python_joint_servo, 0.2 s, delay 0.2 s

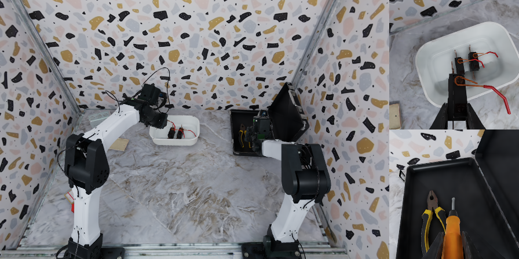R joints 0 106 58 11 13 11, 492 -339 102, 78 -22 -58, -28 -96 -1, 20. L joints -23 122 110 -46 0 1, 500 101 163, 50 -22 -84, -38 -92 2, 23. Camera -145 -12 855, 66 -4 -75, -3 -100 3
right.servo_j([0.004, 1.843, 1.008, 0.198, 0.224, 0.189])
right.gripper.move(0.020)
left.servo_j([-0.398, 2.124, 1.927, -0.808, 0.007, 0.012])
left.gripper.move(0.023)

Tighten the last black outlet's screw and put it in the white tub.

right.servo_j([-0.071, 1.987, 1.049, 0.525, 0.095, 0.069])
right.gripper.move(0.000)
left.servo_j([-0.389, 2.283, 2.211, -0.932, -0.082, -0.092])
left.gripper.move(0.000)
